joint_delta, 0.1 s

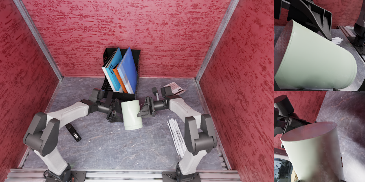R joints 11 101 69 -33 -70 5, 287 -88 157, -3 95 -31, 38 -27 -88, 74. L joints -23 100 64 -13 66 42, 298 21 126, -12 -94 -31, -99 10 9, 53. Camera -125 -60 887, 64 -1 -77, 1 -100 1

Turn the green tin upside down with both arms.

R568485514590567453499 L517430458533533692499
